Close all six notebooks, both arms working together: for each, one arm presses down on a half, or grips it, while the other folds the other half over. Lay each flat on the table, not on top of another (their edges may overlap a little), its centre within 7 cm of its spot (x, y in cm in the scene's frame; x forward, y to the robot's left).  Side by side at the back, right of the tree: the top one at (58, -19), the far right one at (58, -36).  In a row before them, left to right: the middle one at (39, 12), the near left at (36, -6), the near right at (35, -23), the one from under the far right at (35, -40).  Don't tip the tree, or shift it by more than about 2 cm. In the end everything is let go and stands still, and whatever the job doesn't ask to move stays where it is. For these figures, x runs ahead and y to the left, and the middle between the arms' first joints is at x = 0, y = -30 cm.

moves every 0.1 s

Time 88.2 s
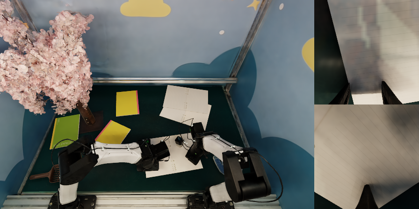C550 R544720340490599508560499580000 L489720329505598517600494505049

R502508493 L530477507516499484500
R502508493 L530477507516499484500
R501508493 L533474508513494481500
R501508493 L535472510510490478500
R501508493 L535468510508486473500
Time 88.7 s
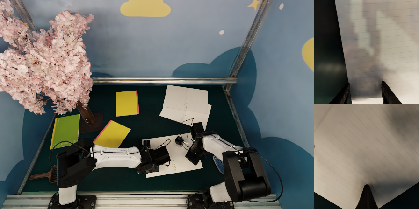C550 R544720340490599508560499580000 L489720329505596526599492509049

R502508493 L535463510508485467500
R502508493 L534458509508489463500
R501508493 L534455508509494461500
R501508493 L534454507509497460500
R501508493 L533454507509499460500
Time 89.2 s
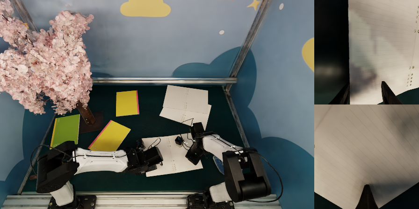C550 R544720340490599508560499580000 L489714330524591534593468518049

R502508493 L531454507508500461500
R502508493 L529453506507500463500
R501508493 L531457506508499470493
R501508493 L532462505510498477493
R501507493 L535463507511496483489
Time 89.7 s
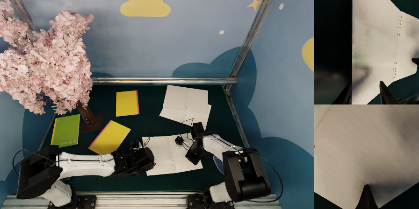C550 R544720340490599509560499580000 L489709329538584539586453518042

R501506493 L539458509513495485492
R501504493 L545453511513495489488
R501503493 L551451512513495491492
R500502492 L549453512512496495488
R500501492 L529468510511494504492
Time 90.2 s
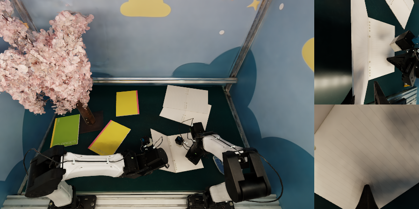C550 R544720341490599509560499580000 L505696331542576549583446513024

R500500492 L511483508508494509500
R500495492 L496495506506495508491
R500490493 L486500504505496505491
R500488493 L485501503504496502495
R500486496 L488499503504497501486
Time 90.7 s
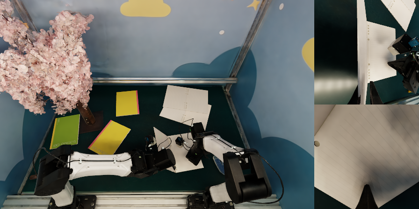C550 R545719339491599507560500580000 L506696331534578552587453514008

R499485498 L492494503504497499486
R499485498 L496490504504498498500
R499484498 L492493503504498501500
R499484498 L492493503504498501500
R499487498 L492493503504498501500
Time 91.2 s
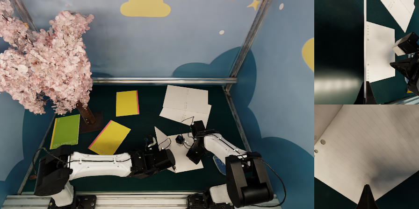C550 R545716339491599507560500580000 L507695331535577553586451515002

R499491498 L492493503504498501499
R499493498 L492493503504498501499
R499493499 L492493503503498501499
R499493499 L493494503503499500499
R499493500 L497494503
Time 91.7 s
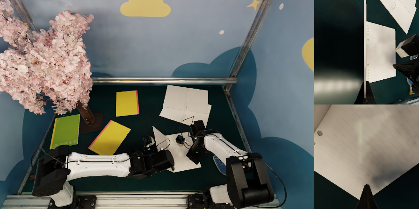C550 R545715339491599507560500580000 L504695331532577555587453515002

R499494500 L501495503
R498496500 L504495503
R499499499 L504496502
L505496501
L505496501
